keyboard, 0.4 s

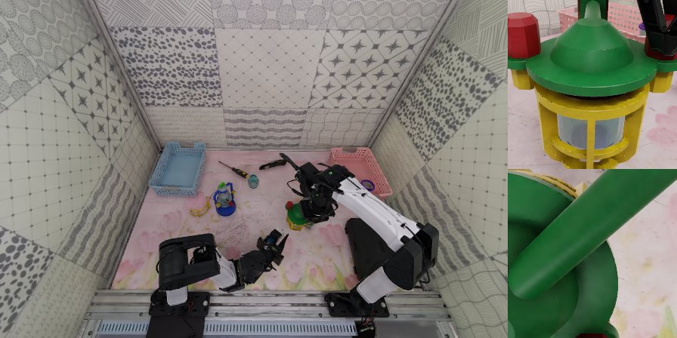R 212 706 343, 0 100 -2, 100 0 9, 22. L 114 759 309, 66 10 75, 75 0 -66, 21. Camera 886, 1 77 63, 100 -1 0

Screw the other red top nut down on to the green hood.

R> d1 s1 e17 x5
